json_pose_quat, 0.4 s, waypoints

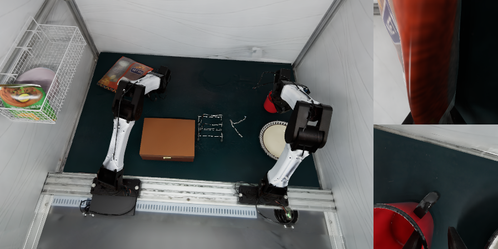R 414 -432 75, 23 -47 -85, -95 -31 -8, 30. L 522 317 33, 32 85 -43, -19 -38 -90, 31. Camera -158 10 927, 46 2 -89, 6 -100 1
{"right": {"position": [0.414, -0.432, 0.075], "rotation": [0.127, 0.771, -0.575, 0.241], "gripper": 0.030}, "left": {"position": [0.522, 0.317, 0.033], "rotation": [0.529, -0.827, 0.169, -0.085], "gripper": 0.031}}

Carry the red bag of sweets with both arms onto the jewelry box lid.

{"right": {"position": [0.402, -0.402, 0.135], "rotation": [0.118, 0.769, -0.574, 0.257], "gripper": 0.040}, "left": {"position": [0.536, 0.316, 0.045], "rotation": [0.536, -0.810, 0.187, -0.150], "gripper": 0.000}}
